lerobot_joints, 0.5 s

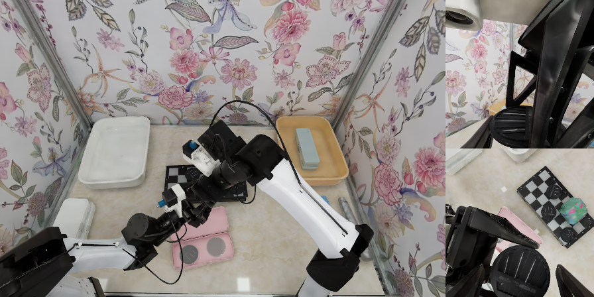R joints 49 97 118 -82 -2 -4, 236 -19 313, 29 40 -87, 80 -59 -1, 80. L joints -53 83 26 79 0 -1, 235 -16 295, 55 -75 37, -81 -59 0, 60. Camera -128 -48 898, 64 -1 -77, 0 -100 1
{"right_j1.pos": 49.5, "right_j2.pos": 96.9, "right_j3.pos": 118.2, "right_j4.pos": -82.4, "right_j5.pos": -2.3, "right_j6.pos": -3.8, "right_grip.pos": 85, "left_j1.pos": -53.4, "left_j2.pos": 82.8, "left_j3.pos": 25.9, "left_j4.pos": 78.9, "left_j5.pos": 0.2, "left_j6.pos": -0.7, "left_grip.pos": 64}

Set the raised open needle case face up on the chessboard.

{"right_j1.pos": 49.5, "right_j2.pos": 96.9, "right_j3.pos": 118.2, "right_j4.pos": -82.4, "right_j5.pos": -2.2, "right_j6.pos": -3.8, "right_grip.pos": 51, "left_j1.pos": -53.4, "left_j2.pos": 82.9, "left_j3.pos": 25.9, "left_j4.pos": 78.9, "left_j5.pos": 0.3, "left_j6.pos": -0.7, "left_grip.pos": 57}
